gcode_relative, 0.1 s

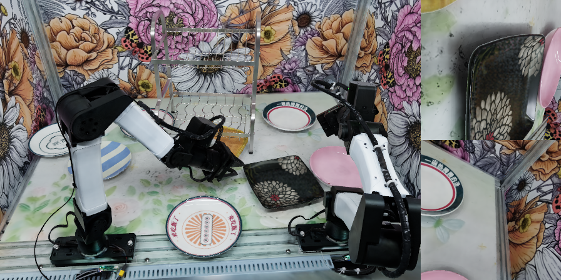R 256 -364 232, 92 -21 -33, 0 -84 54, 93. L 208 -72 76, 29 -76 -57, 13 -56 82, 32. Camera -556 42 763, 79 -4 -61, -6 -100 -1

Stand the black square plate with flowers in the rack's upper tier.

T2 G91 G1 X0.0 Y0.0 Z0.0 A0.1 B-0.1 C-0.1 S31.8
